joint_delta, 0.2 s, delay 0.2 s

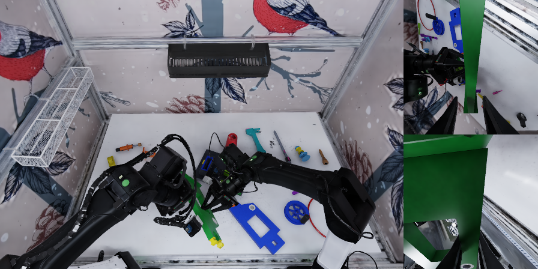R joints 43 103 72 -41 -58 44, 173 55 159, -47 74 -48, -8 -58 -81, 24. L joints -44 63 73 -70 7 102, 166 112 255, 27 -42 -86, -45 74 -50, 41. Camera -126 71 876, 65 0 -76, -1 -100 0

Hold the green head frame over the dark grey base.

R500500500498500500476 L498513469534506496501
